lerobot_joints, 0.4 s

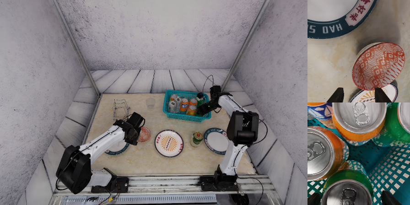R joints -4 113 92 -50 -12 -32, 453 -306 114, 34 19 -92, 49 -87 0, 77. L joints -32 77 53 -49 -4 -100, 245 169 110, 28 -10 -96, 89 -35 30, 39. Camera -139 55 875, 67 0 -75, -1 -100 -1
{"right_j1.pos": -4.2, "right_j2.pos": 113.1, "right_j3.pos": 91.7, "right_j4.pos": -50.0, "right_j5.pos": -12.4, "right_j6.pos": -32.2, "right_grip.pos": 88, "left_j1.pos": -31.8, "left_j2.pos": 77.4, "left_j3.pos": 52.9, "left_j4.pos": -49.1, "left_j5.pos": -3.7, "left_j6.pos": -100.3, "left_grip.pos": 45}

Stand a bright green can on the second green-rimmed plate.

{"right_j1.pos": -4.2, "right_j2.pos": 113.5, "right_j3.pos": 90.1, "right_j4.pos": -47.4, "right_j5.pos": -13.8, "right_j6.pos": -32.7, "right_grip.pos": 87, "left_j1.pos": -32.2, "left_j2.pos": 79.2, "left_j3.pos": 46.4, "left_j4.pos": -40.8, "left_j5.pos": -2.1, "left_j6.pos": -98.4, "left_grip.pos": 45}
